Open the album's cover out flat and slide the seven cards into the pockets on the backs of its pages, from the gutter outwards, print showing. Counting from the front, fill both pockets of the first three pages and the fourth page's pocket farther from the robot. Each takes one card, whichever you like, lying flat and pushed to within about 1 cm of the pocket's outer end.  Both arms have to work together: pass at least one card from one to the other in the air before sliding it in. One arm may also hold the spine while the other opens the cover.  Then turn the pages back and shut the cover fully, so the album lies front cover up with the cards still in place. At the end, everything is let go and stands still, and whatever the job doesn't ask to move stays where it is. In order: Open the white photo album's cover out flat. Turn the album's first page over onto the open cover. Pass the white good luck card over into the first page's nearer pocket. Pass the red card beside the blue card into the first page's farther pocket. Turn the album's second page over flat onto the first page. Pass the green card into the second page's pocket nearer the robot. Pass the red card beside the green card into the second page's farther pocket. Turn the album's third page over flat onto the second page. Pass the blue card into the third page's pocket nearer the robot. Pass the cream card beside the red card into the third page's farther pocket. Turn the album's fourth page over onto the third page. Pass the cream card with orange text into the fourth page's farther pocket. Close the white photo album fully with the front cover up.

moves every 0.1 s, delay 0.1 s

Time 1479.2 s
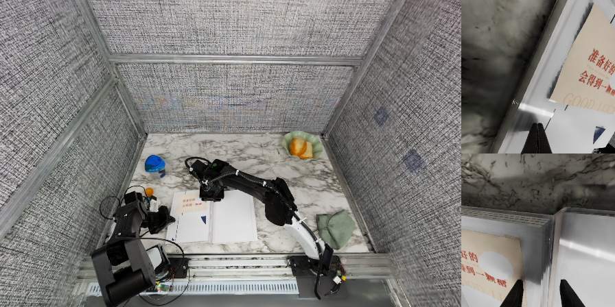C550 R475700351485599501599515504036 L437706330549582530570443543000

R497466499504500507500 L498504498
R497466499504500507500 L498503498
R497467499504500507500 L498503498
R497467499504500507500 L498504498
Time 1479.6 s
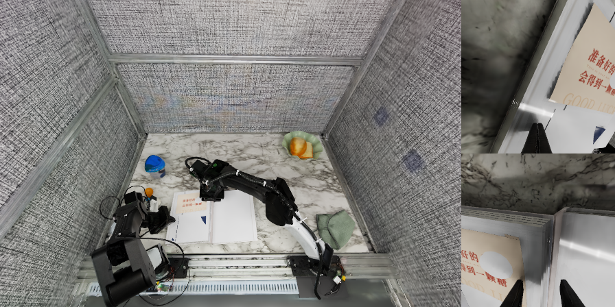C550 R475700351484599501599516504036 L437706330549582530570443543000

R497467499504500507500 L498504498
R497467499504500507500 L498504498
R496468499504500506500 L498504498
R496471500504500506500 L498503498
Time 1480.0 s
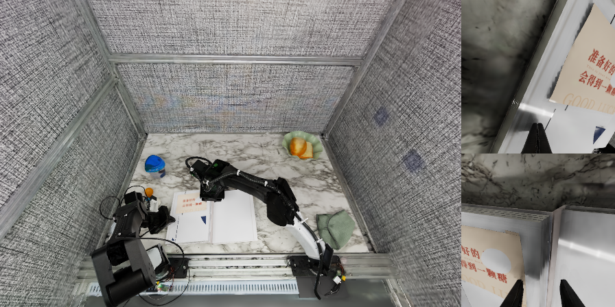C550 R475697350483598502598517504036 L437706330549582530570443543000

R496479501503500504500 L498503498
R498488502502500503500 L498503498
R498496502 L498504498
R499499502 L498504498
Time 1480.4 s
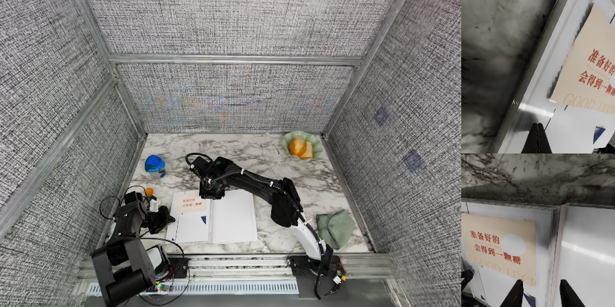C550 R475692350479598504598520505036 L437706330549582530570443543000

R499499502 L498504498
R499500502 L498503498
R499499502 L498503498
R499500502 L498503498
L498504498
R500492498500501503500 L499496499
R502485495500501506500 L500488500500500500500
R503480492499501509491 L500478500
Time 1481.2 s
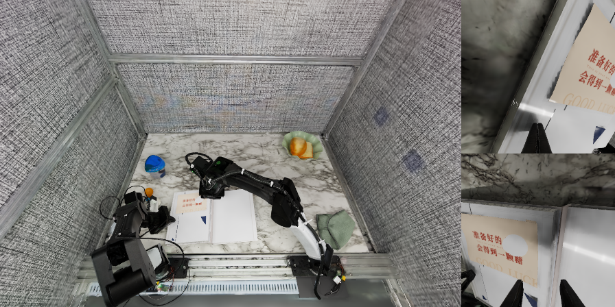C550 R475691350478597505597522505036 L438706329549582529570443543000

R503477490499501511491 L499469504
R501479490498501512491 L496459511505500502500
R500483489498501512495 L494453519510500502500
R500485489497501512492 L494453520511500502500
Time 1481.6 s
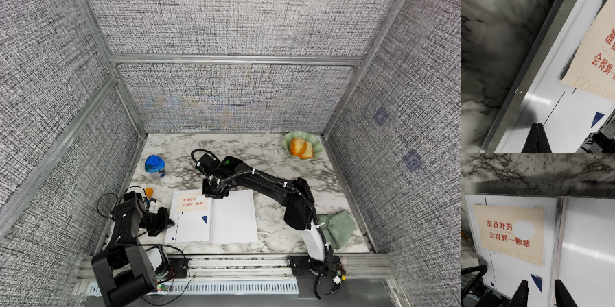C550 R477683347469595507595531505025 L438701325550584522569447548000

R501486488497500511495 L496455519510500502500
R501486488497500512493 L496461518510500502500
R502487487497500512495 L496465518511500502500
R503488487497500512492 L494470526512501497521
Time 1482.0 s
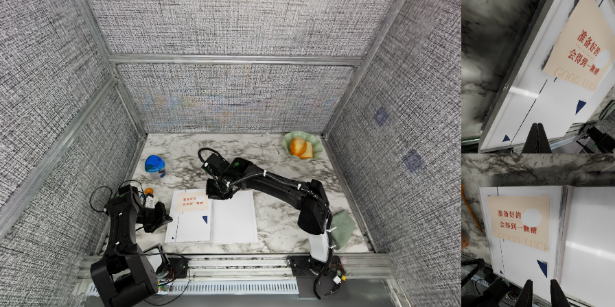C550 R479678343460591506591540504016 L438692325549584521570447549000

R503489488497500512495 L492473535515502493521
R503490488497500512495 L489474544518503489536
R503491488497499511500 L488475549521503487522
R504493488497499511500 L486475551523502487522
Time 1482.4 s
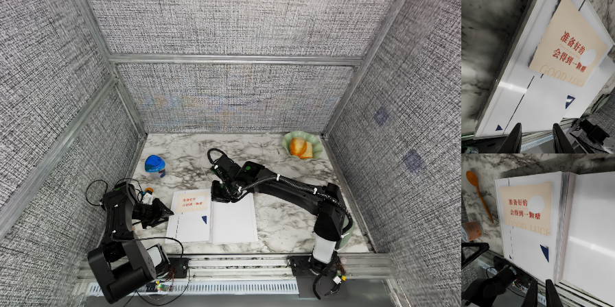C550 R482673338451587505587549504007 L437689328557580519566442548036

R504494488497499511500 L484473552526501488511
R506496488497499511494 L480475552528500488506
R506496488497499511494 L477477552528499488500
R506497487497499511500 L480485547526499491506
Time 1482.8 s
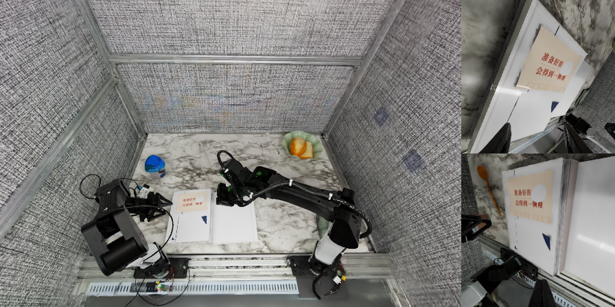C550 R487671333442582504582557503000 L433688337569567526554427542053

R505497487497499511500 L482492542524499493506
R505499487497498511500 L485499537523499495509
R505500487497498511500 L483503535522498496506
R502500491497498509500 L485498532520498498500
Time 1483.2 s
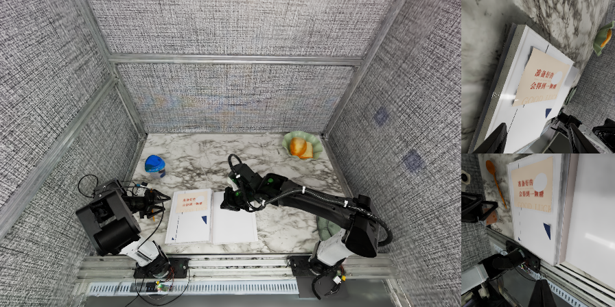C550 R491670328436576502577564503000 L430691342576558530547420537063

R501501492498498508500 L486499529519497499500
R500501493498498508500 L487499528518497499500
R503503492498498507500 L486501527517497498500
R501502494498498506500 L488499524516497499500
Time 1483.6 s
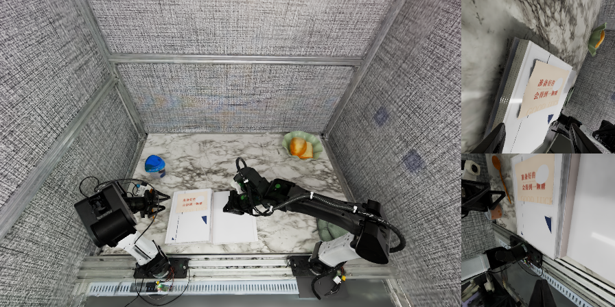C550 R493670326432573501573568503000 L429694344578554532545417533063

R499501496498498505500 L488497523516496500500
R499502496498498505500 L488496523516496500500
R501504495497499505500 L488498523515496499500
R502504494497499505500 L488499523515496499500
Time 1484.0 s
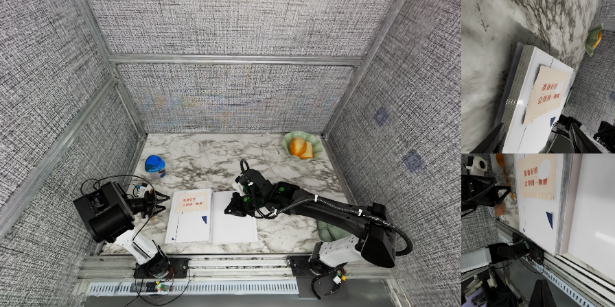C550 R494670324429570500570571503000 L429697345579551534542415531063

R502503494498499505500 L488499523515496499500
R500502496498498504500 L488497522514496500500
R498503498498498503500 L488494522514496501500
R496503499498498502500 L489492521513496501500
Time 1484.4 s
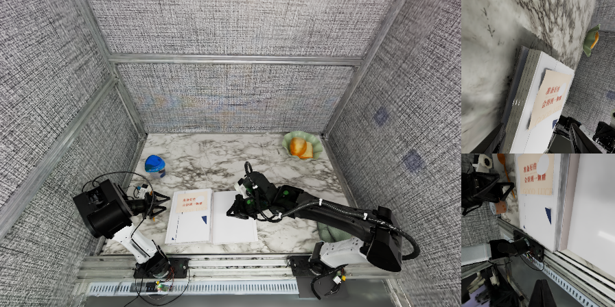C550 R496670322427568500568573503000 L428699346580549534540414530063

R497504499 L489491521513496501500
R497504499 L489491520513496501500
R497504500 L489491520512496501500
R498505500 L490492518511496501500
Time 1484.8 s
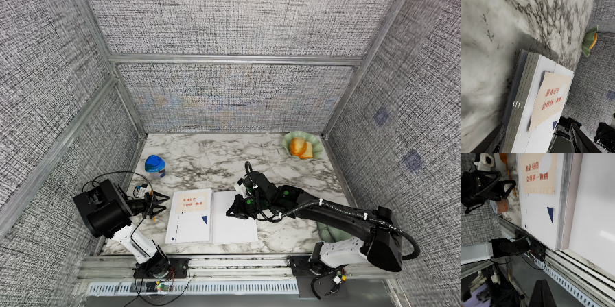C550 R495670322426568499567574503000 L428699347580548537540413528063

R499505500 L492493515509497501500
R499505500 L494495511506498501500
R499504500 L497497506503499501500
R499503500 L499498502
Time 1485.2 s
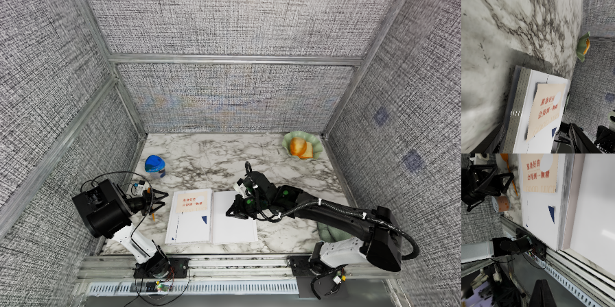C550 R495671322426567498567574502000 L426697351578545543540411521063

hold
hold
hold
R507514501
R513527501
